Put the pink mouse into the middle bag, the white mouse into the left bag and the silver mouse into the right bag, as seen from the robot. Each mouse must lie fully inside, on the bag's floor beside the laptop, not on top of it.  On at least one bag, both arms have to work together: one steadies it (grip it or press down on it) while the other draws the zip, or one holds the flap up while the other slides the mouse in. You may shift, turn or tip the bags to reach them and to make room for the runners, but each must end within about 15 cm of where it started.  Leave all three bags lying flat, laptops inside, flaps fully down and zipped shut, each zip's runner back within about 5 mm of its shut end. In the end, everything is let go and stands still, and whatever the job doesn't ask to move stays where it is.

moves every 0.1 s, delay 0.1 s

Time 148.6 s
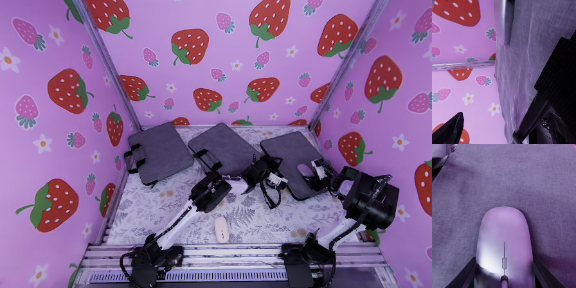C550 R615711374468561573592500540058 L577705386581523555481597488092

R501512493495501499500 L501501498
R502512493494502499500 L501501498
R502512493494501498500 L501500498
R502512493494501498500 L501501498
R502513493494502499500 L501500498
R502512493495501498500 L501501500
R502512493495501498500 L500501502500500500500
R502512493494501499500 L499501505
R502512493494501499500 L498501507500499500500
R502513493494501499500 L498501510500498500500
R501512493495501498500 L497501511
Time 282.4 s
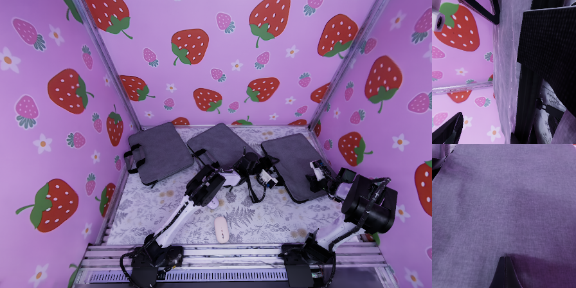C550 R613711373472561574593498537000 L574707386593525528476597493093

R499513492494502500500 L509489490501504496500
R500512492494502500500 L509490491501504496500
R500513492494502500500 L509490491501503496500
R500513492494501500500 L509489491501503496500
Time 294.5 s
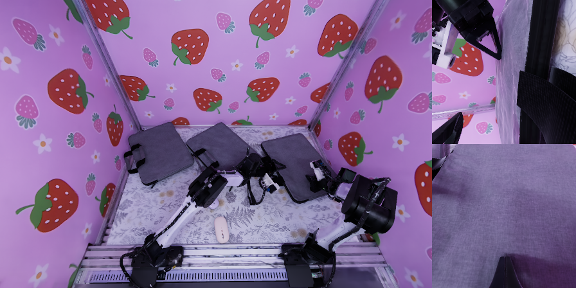C550 R613711373472561574593498537000 L579706376597523508478597496093

R499513492494502500500 L496493513502496499500
R499513492494501500500 L496496513502495499500
R500513492494502500500 L495499513501495500500
R499513492494501500500 L496499513501495500500
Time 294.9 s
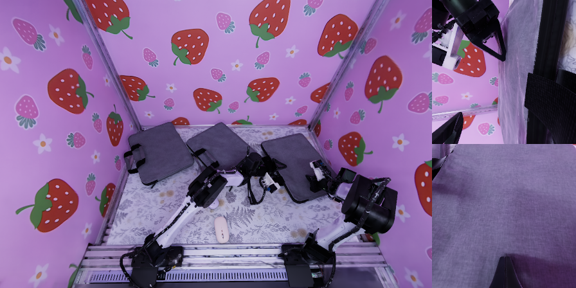C550 R613711373472561574593498537000 L580704375597522507478598496093

R500513492494502500500 L496499513502496500500
R500513492494501500500 L497499509502496500500
R500512492494502500500 L498499505502496500500
R499512492494501500500 L500498500502497500500
R499513492494502500500 L500499497
R500513492494502500500 L502500494501499500500
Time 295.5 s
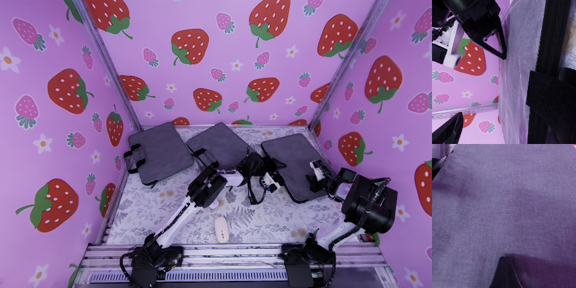C550 R613711373472561574593498537000 L579703376597522509479598496093

R500513492494502500500 L503501491
R500513492494501500500 L504502490
R500513492494501500500 L504502487
R499512492494501500500 L505502484
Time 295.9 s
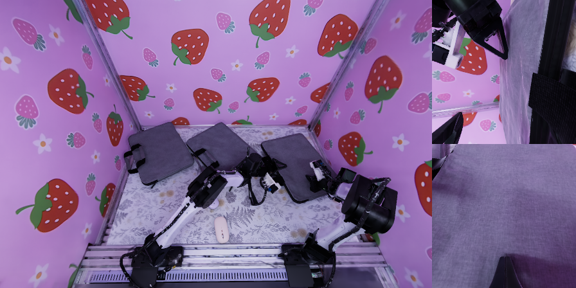C550 R613711373472561574593498537000 L579703375597521511479598497093

R499513492494501500500 L507502480
R499513492494502500500 L508503479
R500513492494502500500 L506505483
R499513492494501500500 L503504488
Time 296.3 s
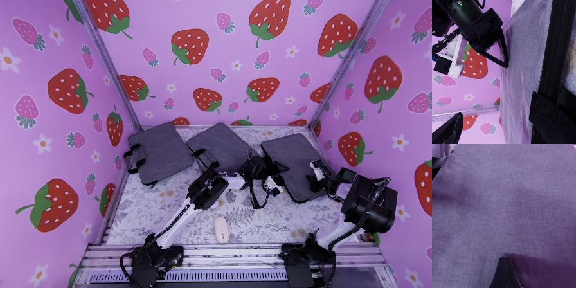C550 R613711373472561574593498537000 L581703370597521509479598497093

R499513492494501500500 L504504487
R499513492494501500500 L504504487
R499513492494502500500 L504504487
R499512492494502500500 L504504487
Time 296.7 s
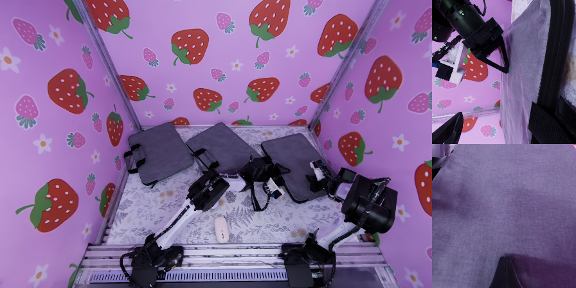C550 R613711373472561574593498537000 L582703367597521509479598497093

R499513492494501500500 L504503487
R500513492494501500500 L502502493
R499513492494501500500 L501501496
R499512492494502500500 L501500496
